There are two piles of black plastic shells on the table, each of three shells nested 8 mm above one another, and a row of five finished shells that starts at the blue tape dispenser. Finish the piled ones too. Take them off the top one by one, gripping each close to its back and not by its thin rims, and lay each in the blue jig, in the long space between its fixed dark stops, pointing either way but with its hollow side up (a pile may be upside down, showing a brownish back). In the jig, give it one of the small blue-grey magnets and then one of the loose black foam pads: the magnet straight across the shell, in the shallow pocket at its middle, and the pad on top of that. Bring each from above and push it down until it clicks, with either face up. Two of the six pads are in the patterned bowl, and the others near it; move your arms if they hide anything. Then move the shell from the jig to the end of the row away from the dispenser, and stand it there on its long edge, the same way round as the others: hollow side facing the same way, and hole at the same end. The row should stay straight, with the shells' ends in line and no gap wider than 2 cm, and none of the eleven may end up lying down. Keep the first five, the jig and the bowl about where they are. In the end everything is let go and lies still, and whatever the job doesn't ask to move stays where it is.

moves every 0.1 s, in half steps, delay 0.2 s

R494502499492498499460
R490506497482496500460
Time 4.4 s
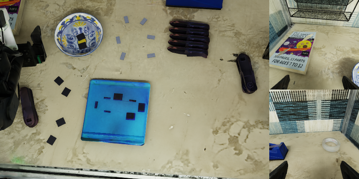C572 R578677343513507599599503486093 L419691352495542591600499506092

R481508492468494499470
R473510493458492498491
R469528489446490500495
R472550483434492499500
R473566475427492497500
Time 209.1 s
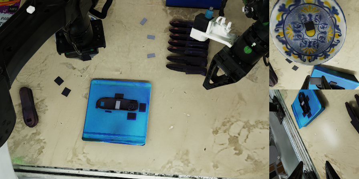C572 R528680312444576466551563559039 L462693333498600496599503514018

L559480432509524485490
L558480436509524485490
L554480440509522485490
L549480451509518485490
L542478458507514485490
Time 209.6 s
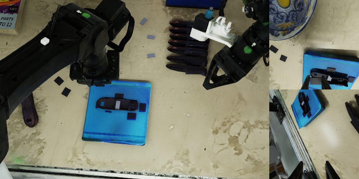C572 R528680312444576466551563559039 L470696317499600497600501496018

L537476466507510485490
L533474472507508485490
L530472477507506487490
L526470483505504487490
L521476490505502487490
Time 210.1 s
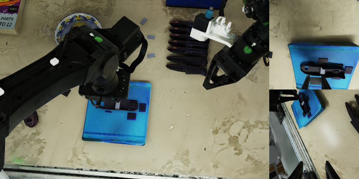C572 R528680312444576466551563559039 L475698310501600497599499487018

L517480492505500487490
L516486494505500489490
L518484496505500489490
L518480498505500489490
L518478496503498490490
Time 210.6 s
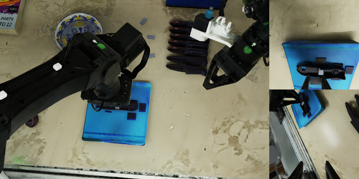C572 R528680312444576466551563559039 L476700309501600498599498486018

L516476496503498490490
L516476494503498490490
L514476495501498492490
L514474495501498492490
L512474495501500492490
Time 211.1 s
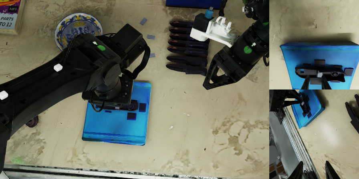C572 R528680312444576466551563559039 L476701309502600499599497486018

L510476497501500494490
L506482499
L504492502
L502496502
hold
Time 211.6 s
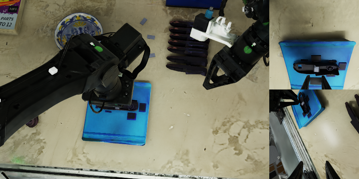C572 R528680312444576466551563559039 L478698308506600499599494486018

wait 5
L502508502
L502514500
L502518500
L502520500
L500524500
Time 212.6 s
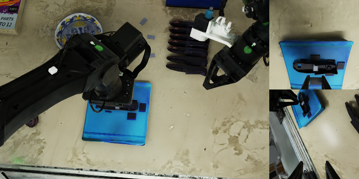C572 R528680312444576466551563559039 L478697308506600499599494486018

L498526496
L495524494
L493526493
L493524493
L493524493
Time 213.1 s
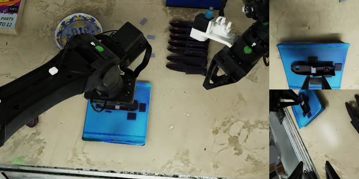C572 R528680312444576466551563559039 L479697309508600501599492485018

L491524493
L493520495
L496514496
L498506500
hold
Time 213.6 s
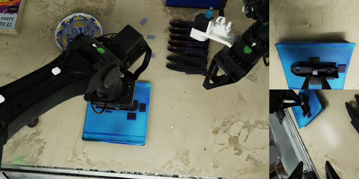C572 R528680312444576466551563559039 L478700308506600499599494486018

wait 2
L498506500
L500510500
L500516500
L500518500
L502518502
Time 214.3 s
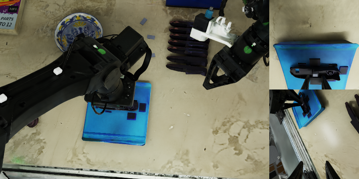C572 R528680312444576466551563559039 L478701308506600499599494486018

L502518502
L502514502
L500516500
L500518498498500502490
L498520496498500504490
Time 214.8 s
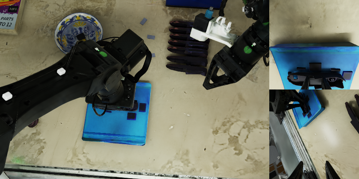C572 R528680312444576466551563559039 L478704308506600499599494486018

L497524494496500504490
L497524494496500504490
L495522492494500505490
L495522492494500505490
L495522492494500505490
L497522492496500504490
L497522494496500504490
L497522492496502504490
L495522492494502505490
L497512494498502502490
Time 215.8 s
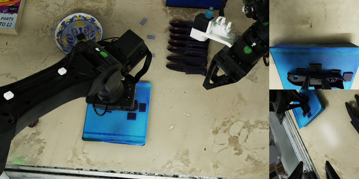C572 R528680312444576466551563559039 L478704308506600499599494486018

L500500498500502500490
L500502498500502500514
L500502498500502500513
L500502500500500500511
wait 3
L504478504502500498500
L507456507506500495500
L505440508506500495500
L503426508506500495500
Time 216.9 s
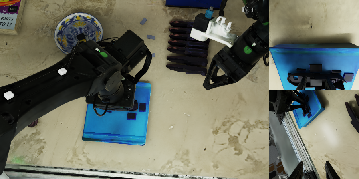C572 R528680312444576466551563559039 L478704308505600499599495486029

L503432506505510493511
L502444504506518495511
L502456500506532497506
L504460500508544497500
L508460501510552495500
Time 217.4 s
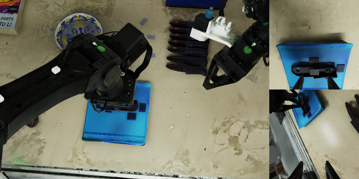C572 R528680312444576466551563559039 L478698309506600500598494483040

L510462503510556495500
L510466503510558495500
L510470503510560495500
L508476501508560495500
L508480501508560497500
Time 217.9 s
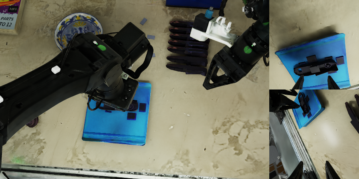C572 R528680312444576466551563559039 L478697308505600499588495453040

L508484499506560497500
L510488499506562497500
L510486499506562497500
L510486501506562497500
L510486501506560497500
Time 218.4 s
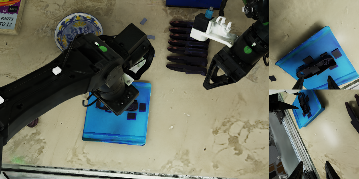C572 R528680312444576466551563559039 L479697308505600499568496426040

L510486501506560497500
L510486503506560497500
L512486503506562497500
L512486503506562497500
L512486503506560497500
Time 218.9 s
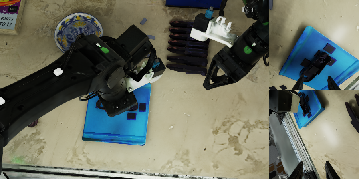C572 R528680312444576466551563559039 L479697307505600499542497410040

L512486503506560497500
L512486503506560497500
L513486505506562497500
L513486505506562497500
L511492505504546498500
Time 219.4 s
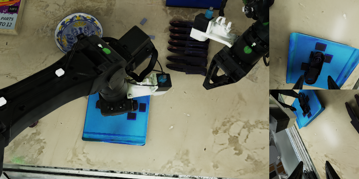C572 R528680312444576466551563559039 L480697307505600499510499401040

L510498503504530498500
L510504503502516498500
L510508503502510498500
L508508503502508498500
L504504502502506498500
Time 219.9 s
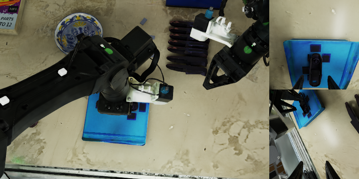C572 R528680312444576466551563559039 L481698307506600499490500401040

hold
hold
L504498500
L502498500
L502498498
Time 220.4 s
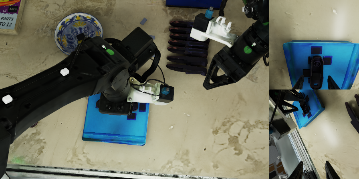C572 R528680312444576466551563559039 L482699308506600500488501401040

hold
hold
hold
hold
hold
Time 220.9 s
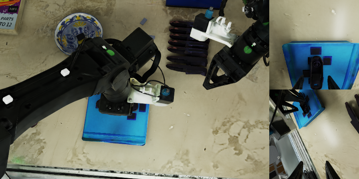C572 R528680312444576466551563559039 L482699307506600500487501401040

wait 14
L500508500
L500516498
L500516498
L502516502
L506518503
L506520503
L504524502
L504526502
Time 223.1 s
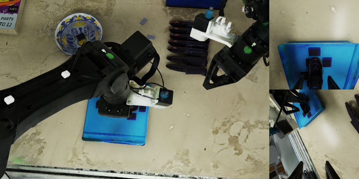C572 R528680312444576466551563559039 L481702307506600500487501401040

L504522502
L504518504
L504516502
L502516502
L500516500
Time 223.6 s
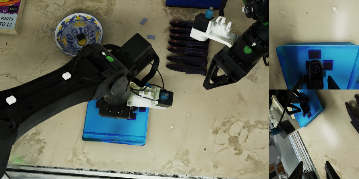C572 R528680312444576466551563559039 L482703307508600501486502401040

L500516500
L500516500
L500512500
L500506500
hold
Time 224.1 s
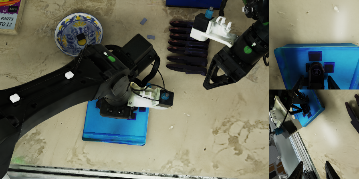C572 R528680312444576466551563559039 L482705307507600500486501401040

hold
hold
L500498500500500500460
L500498500500500500460
L500498502500500500475
L500498502500500500475
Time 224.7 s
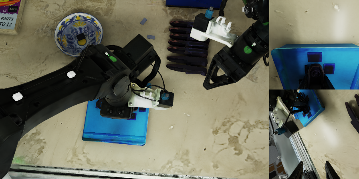C572 R528680312444576466551563559039 L482705307506600500486501401026

L500498502500500500475
L503476506502500498490
L507454509504500496490
L505440510504500496490
L501432506504500496490
L494438501
L492442497
L499460494508504495490
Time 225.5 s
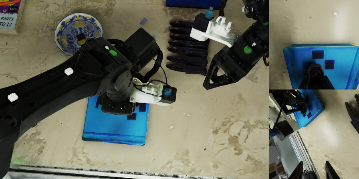C572 R528680312444576466551563559039 L483699308507600500486501401026

L509474493514510495490
L521482492525518493490
L531488489535526492490
L538490494543530492490
L541486504547530489490
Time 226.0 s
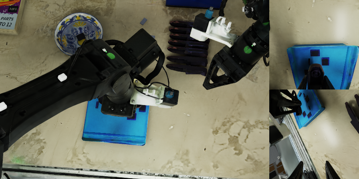C572 R528680312444576466551563559039 L485696306509600504481506402026

L544480514551530487490
L548474517553530485490
L550468519554530482490
L552466519554530480490
L554464519554528480490
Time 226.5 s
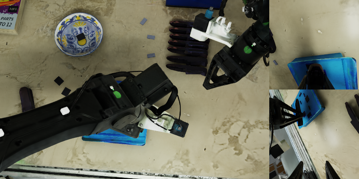C572 R528680312444576466551563559039 L493697301517595524460529413026

L554462519554528480490
L556458518554528480490
L556456516554528478490
R478500500 L558452516556528476490
R454500499 L560450514556528476490
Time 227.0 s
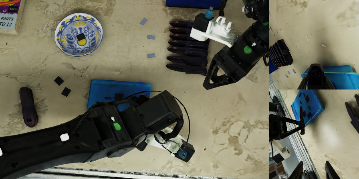C572 R528680312444576466551563559039 L501697299530587540447550431026

R432500501 L556446516552524477490
R422498504 L550446519546520477490
R427498512 L542446520538514478490
R439498514500508504500 L534452517532510481490
R457500514498508504500 L526458513526506483490
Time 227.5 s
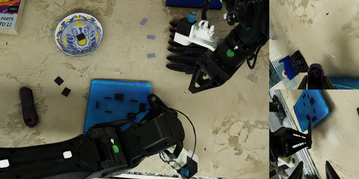C572 R518679310447577465550562560039 L509695298546572552440568458026

R467508509498506504500 L517464512521502486490
R473514507498504504500 L509470513515498488490
R474518503 L505472514511496491490
R476522498 L503476512511496491490
R479524496 L503476512509496491490
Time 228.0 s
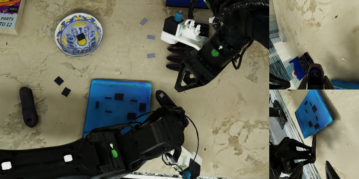C572 R513680311446577467552562560039 L512693299550567554441573465026

R479524494 L503478510507498493490
R479522496 L503480506505498493490
R481520496 L502484504504498496490
R484516498 L500490502
R488512499
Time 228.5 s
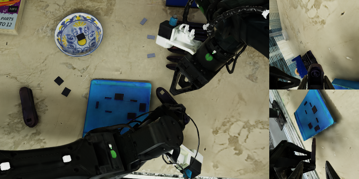C572 R511683310446577467552562559039 L513691300552563558444576467027

R490510499
R490508499
R490508499
R492508497
R496506498
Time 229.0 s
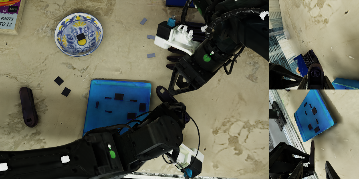C572 R510684310445577468551562559039 L513690300552562558444576468027

hold
hold
hold
hold
hold
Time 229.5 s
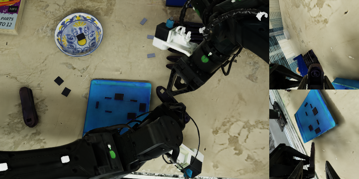C572 R509684310444576467551563558039 L513690300552563558444576468027

hold
hold
R494508497
R489514493
R487518491
R489512495
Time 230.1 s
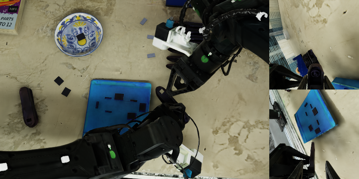C572 R509685310444576467551563558039 L512690300551563558444576467027

R490510499
R490512499
R487514495
R490510497
R490508499
